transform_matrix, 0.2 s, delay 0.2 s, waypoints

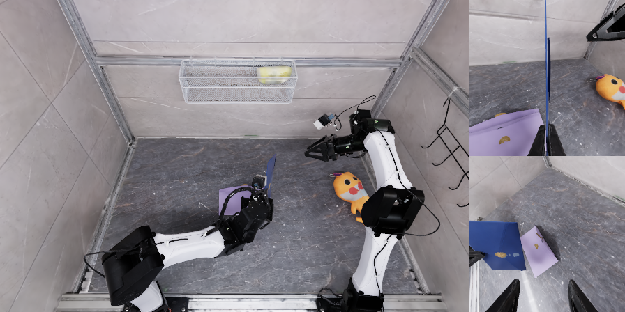R 451 -206 256, 20 84 -51, 80 -44 -40, 49. L 312 -41 204, 88 -39 -27, -36 -92 16, 2. Camera -112 65 905, 64 0 -77, 0 -100 1
right matrix: 0.561 0.804 0.196 0.451 0.333 -0.436 0.836 -0.206 0.758 -0.404 -0.512 0.256; gripper: 0.049
left matrix: 0.305 -0.360 0.882 0.312 0.042 -0.920 -0.390 -0.041 0.951 0.156 -0.265 0.204; gripper: 0.002

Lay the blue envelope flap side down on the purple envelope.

right matrix: 0.420 0.900 0.120 0.452 0.479 -0.333 0.812 -0.184 0.771 -0.283 -0.571 0.203; gripper: 0.035
left matrix: 0.099 -0.528 0.843 0.315 -0.622 -0.694 -0.362 -0.010 0.777 -0.489 -0.397 0.163; gripper: 0.000
